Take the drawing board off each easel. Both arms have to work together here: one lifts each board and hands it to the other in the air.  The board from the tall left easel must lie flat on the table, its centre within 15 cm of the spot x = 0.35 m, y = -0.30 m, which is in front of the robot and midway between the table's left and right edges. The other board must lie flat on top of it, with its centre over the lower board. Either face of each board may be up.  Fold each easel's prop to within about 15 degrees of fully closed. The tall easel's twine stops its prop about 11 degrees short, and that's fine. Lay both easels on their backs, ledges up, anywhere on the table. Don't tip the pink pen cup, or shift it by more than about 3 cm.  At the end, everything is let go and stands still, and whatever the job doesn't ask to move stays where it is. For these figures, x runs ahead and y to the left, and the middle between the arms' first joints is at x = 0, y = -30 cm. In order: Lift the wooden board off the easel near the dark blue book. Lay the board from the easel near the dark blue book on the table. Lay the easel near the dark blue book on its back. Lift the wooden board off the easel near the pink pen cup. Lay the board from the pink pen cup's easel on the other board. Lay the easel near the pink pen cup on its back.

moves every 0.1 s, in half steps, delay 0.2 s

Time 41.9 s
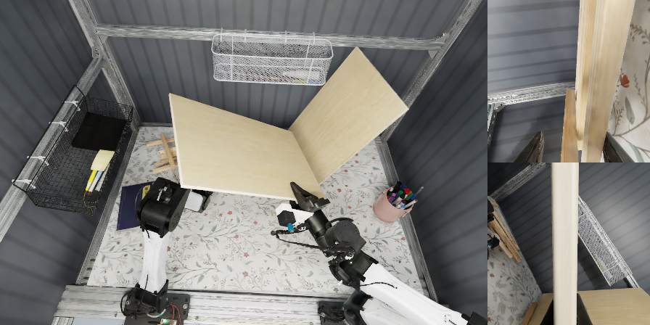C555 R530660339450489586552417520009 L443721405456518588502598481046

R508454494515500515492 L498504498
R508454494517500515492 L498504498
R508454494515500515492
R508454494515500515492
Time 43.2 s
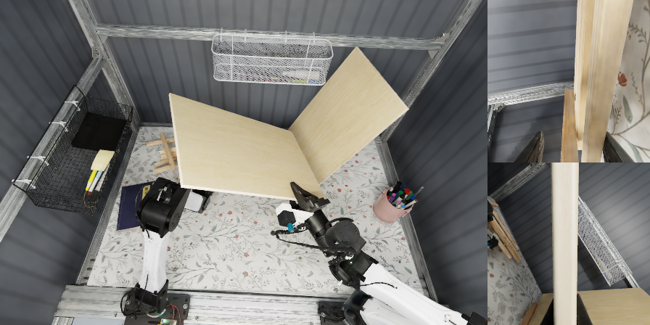C555 R530660339450489586552417520009 L443721404456518588502598480046

R505454492515500515492
R508454494515500515492
R508454494515500515492
R508454494517500515492
R506458494515500515492 L514494473
R506462496513500513492 L527486448
R506462496513502513492 L527480448
R504462502513502509492 L531438454512498493500
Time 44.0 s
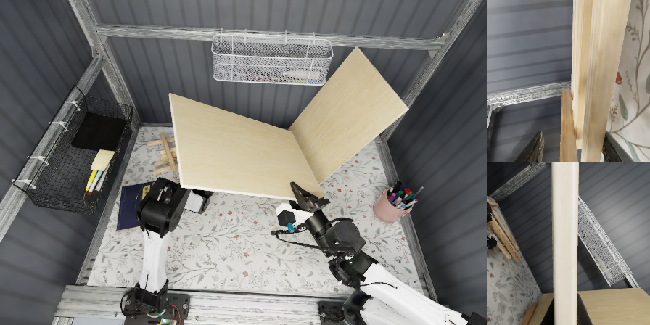C555 R530660339450489586552417520009 L444725400456521587500597476046

R502464506512502507492 L527412456517496489500
R503464512510502505492 L527406448515494489500
R499460518510500501492 L536416442517496485500
R499452524512500499492 L540430439517498483500
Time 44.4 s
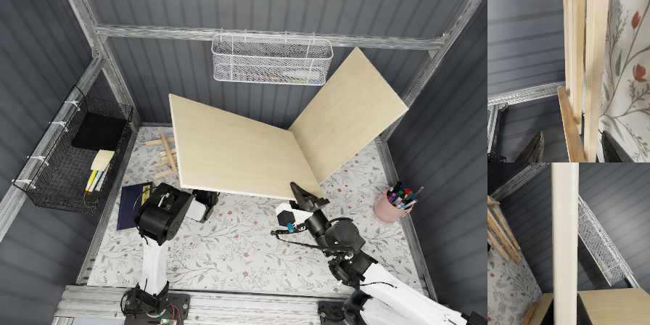C555 R530661339450490586552417520009 L450718392458519589500598479046

R498446526512500499492 L540444435517500481500
R495444516514498501492 L525456452513498483500
R493444516516494501492 L525450454515500481500
R489446519516492499492 L529442450517500481500
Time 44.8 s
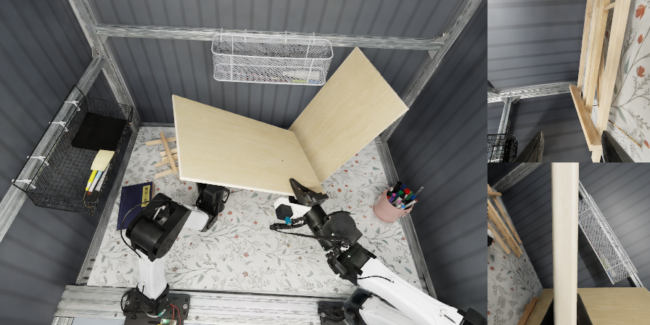C555 R531662344452495588548415522009 L459711383462517591505599484046

R487448523514492497492 L536438440517502481500
R489448517514494499492 L531446454515502483500
R491452515514494497492 L527446454515502483500
R491454519514494497492 L527448448513502483500
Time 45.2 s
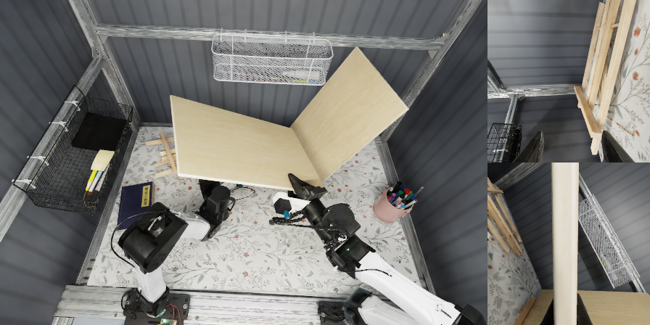C555 R530662347450498587544414524009 L466704375467513594511599490046

R489454523514494495492 L532442438515504481500
R491454519514496499492 L529448452513504483500
R491454521512496499492 L525452452513504481500
R489454525512496499492 L527456446511504481500
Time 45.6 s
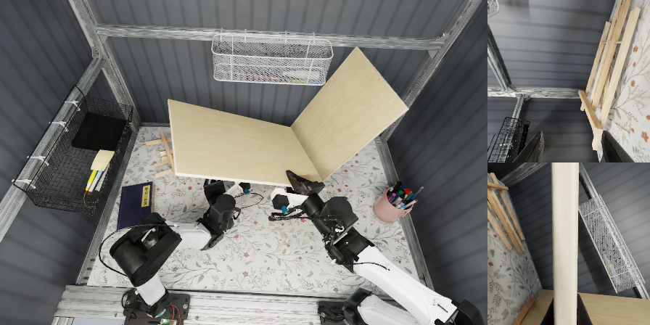C555 R529663350449502586540412526009 L472698367473510596517598495046

R490454531512496497492 L532452434513508479500
R491452525512496499492 L527456448511506481500
R492454527512496499492 L521458451511504479500
R490456529510496499492 L525458446511506477500
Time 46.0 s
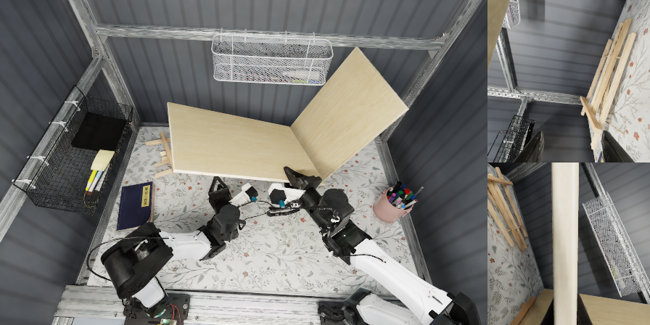C555 R528664354448507585536411529009 L479693358480507598523597498046

R486458535510496497492 L532454432512510473500
R488456529512496499492 L523458446511506475500
R490460527512494497492 L517454449510504473500
R488462529512492497492 L519450447510506471500
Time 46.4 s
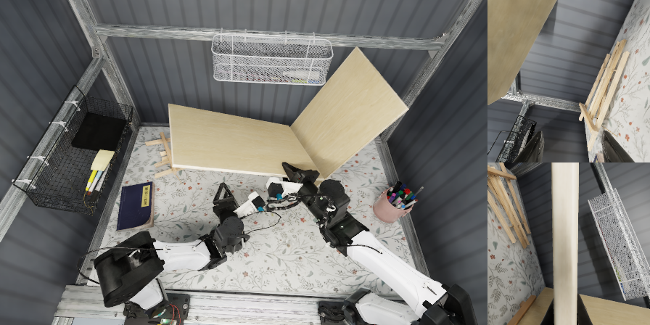C555 R527665359448512585532411532009 L485689349487505599530595499046

R486462533512492495492 L526442434510510469500
R486458525514492497492 L517450449508508471500
R487464521514490497492 L511446451506506474500
R487470517514488495492 L511440451506506474500
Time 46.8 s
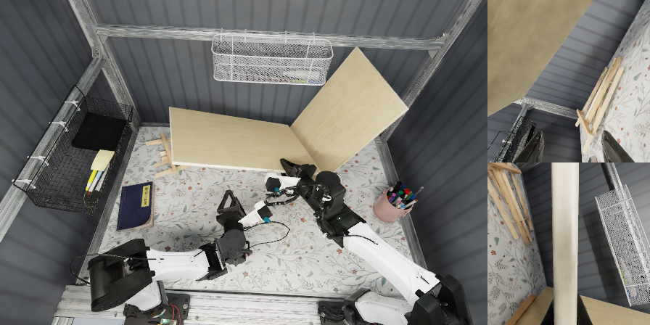C555 R526667363448517584527411535009 L490683340494502600539592500046

R485474519514486493492 L516430441506510472500
R487470515514488495492 L511438455506508474500
R487476509514486495492 L508426461504508474500
R486482503514484493492 L510416461504508474500
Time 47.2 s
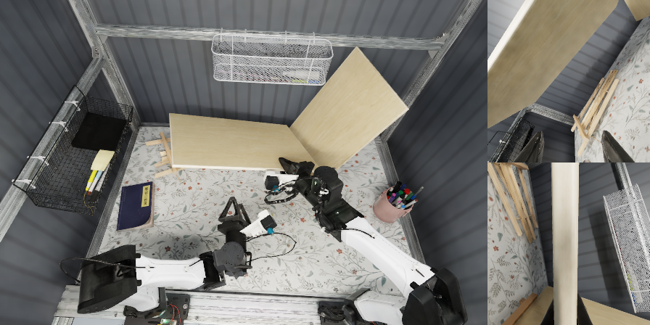C555 R526670365447522582521410538009 L493677332501500600547588499046

R486488501513480491492 L513402451504512472500
R486484499514482493492 L510420461505510478500
R485496491511482491492 L504422470503508482500
R485510483509482487492 L505414476503508480500
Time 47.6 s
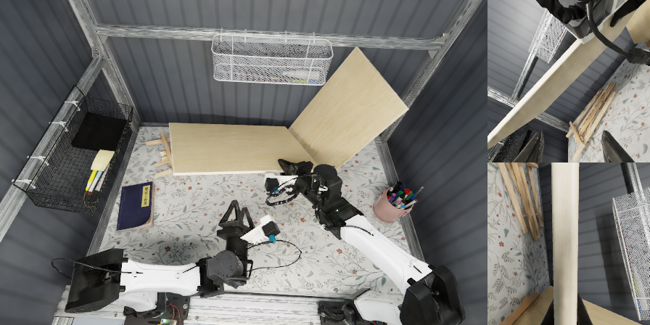C555 R526673365444525579515409539009 L496667325507498600557582498046

R485522477507482486492 L508396471503512476500
R484538461505482482492 L517390483504512472500
R483552447503484480492 L526398496506510472500
R487546447503486482492 L530420504507508478500
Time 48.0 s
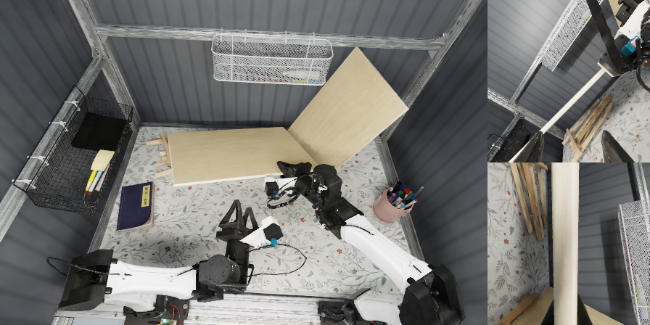C555 R526676364443528577507408539009 L498655322511495599566575496046

R480530441507486484492 L548442523509508477500
R476510443511488489492 L557456543509508475500
R477498445517490491492 L564458558510506471500
R475506447520490495492 L560464556510508469500
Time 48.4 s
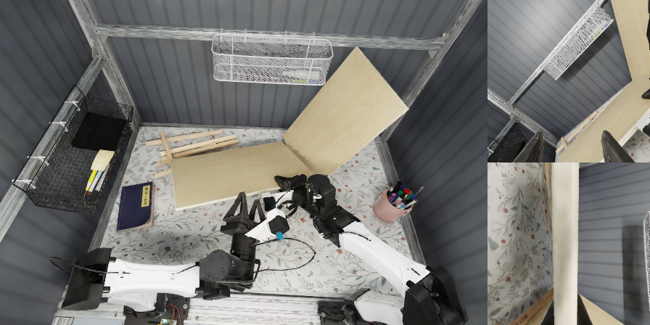C555 R524687356443539572494410544009 L504648325511492599573569497046

R475522451520490497492 L553472551510508471500
R480544465516490501492 L534474532509508475500
R483554477516492503492 L519472515507508480500
R485532491518494507492 L508468502505508484500
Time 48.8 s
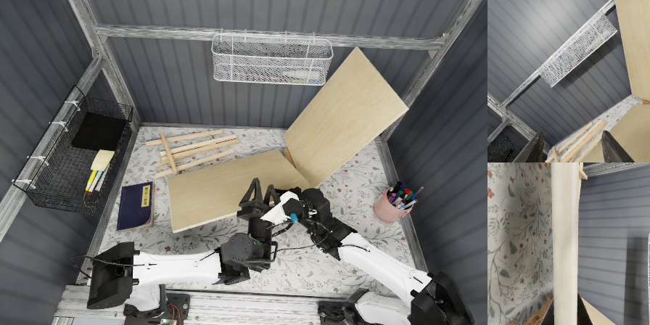C555 R521695347442542570486410542009 L512648334510488599578563500046

R484528501519494509492 L504466500505508486500
R482524503519492511492 L502468500503506488500
R480514503519492513492 L502470500503506490500
R484514499515492511492 L500474500504504492500
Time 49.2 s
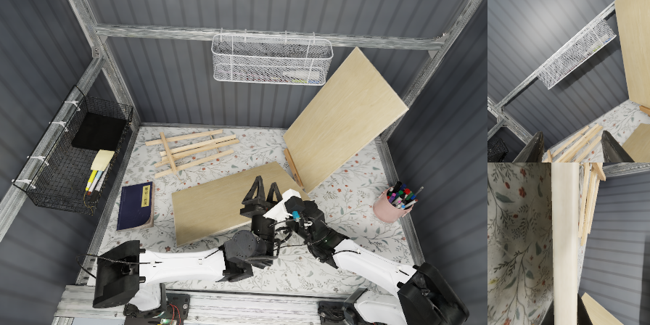C555 R521707345443544570484411543009 L513647334511487599580560499046

R486512497513492509492 L498484500
R488516495510492507492 L496490500
R490520493508492505492 L494492500
R491520491506492504492 L494492500
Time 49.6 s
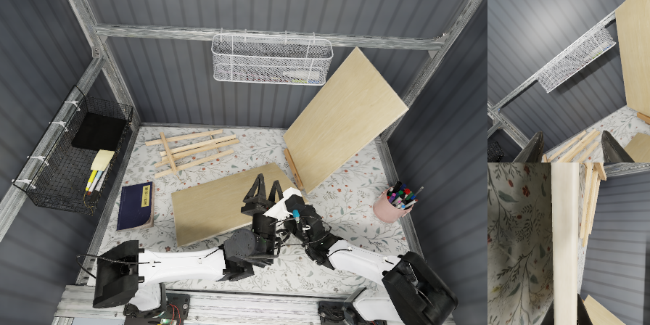C555 R520711346442541571486410541009 L513645334513485598582558498046

R493518488504492502492 L496496500
R495520486502492500492
R495524486502492500492
R497530486500492498492
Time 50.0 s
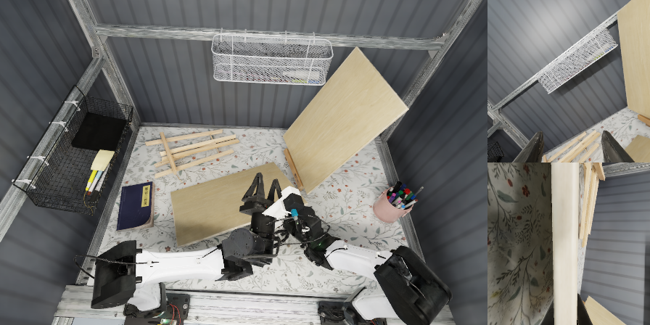C555 R520712347442539571487409540009 L513644334513485598583556498046

R499534486500494498492
R499532486498494496492
R501530484498494496492
R501528484498494496492
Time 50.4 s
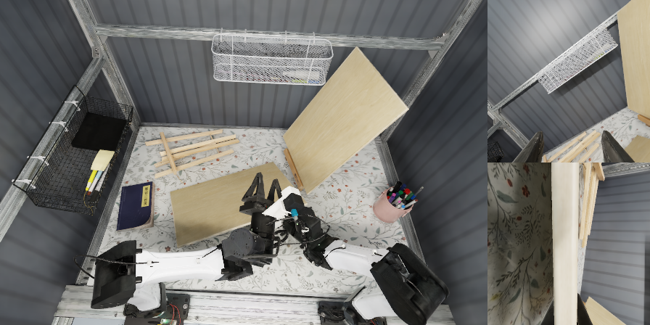C555 R520713347442539571487409539009 L513644334513485598582557498046

R501528484498494496492
R501528484498494496492
R501528484498494496492
R501526486498494496492
R499522486498494496492
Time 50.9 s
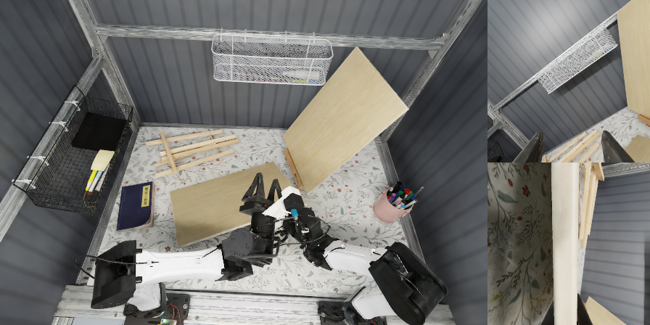C555 R520714347441538572488408538009 L513644334513485598582557498046

R499520488496494496492
R497518490496494496492
R497516490496494496492
R498514492496496496492
